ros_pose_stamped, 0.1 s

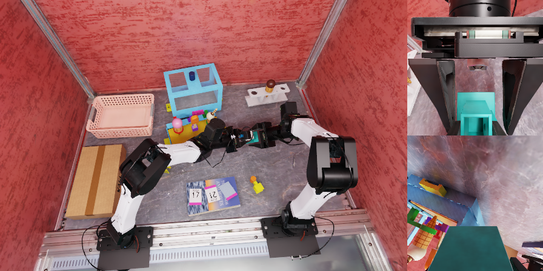R 343 -209 94, 24 72 -65, -90 -9 -43, 51. L 334 -186 115, 25 -91 -33, -90 -9 -43, 22. Camera -119 4 887, 53 -1 -85, -6 -100 -2
right_pose: {position: {x: 0.3427, y: -0.2091, z: 0.0939}, orientation: {x: -0.726, y: 0.546, z: 0.134, w: 0.396}}
right_gripper: {position: 0.0513}
left_pose: {position: {x: 0.3343, y: -0.1862, z: 0.1151}, orientation: {x: 0.517, y: -0.632, z: 0.527, w: 0.234}}
left_gripper: {position: 0.0224}

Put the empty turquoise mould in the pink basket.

right_pose: {position: {x: 0.3358, y: -0.2295, z: 0.1116}, orientation: {x: -0.723, y: 0.551, z: 0.132, w: 0.396}}
right_gripper: {position: 0.0524}
left_pose: {position: {x: 0.3349, y: -0.1870, z: 0.1172}, orientation: {x: 0.515, y: -0.632, z: 0.530, w: 0.234}}
left_gripper: {position: 0.0150}
